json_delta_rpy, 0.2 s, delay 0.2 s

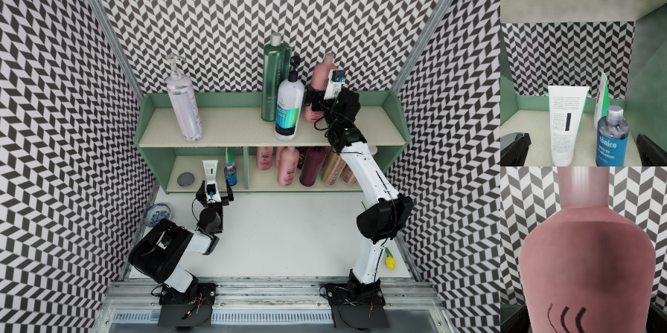R 584 -188 499, 99 8 14, 8 -100 0, 93. L 364 216 206, 99 9 12, 9 -100 1, 94. Camera -110 65 899, 63 1 -78, 0 -100 -1

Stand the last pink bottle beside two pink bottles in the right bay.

{"right": {"position": {"x": 0.1, "y": 0.1, "z": -0.3}, "grip": 1.00}}
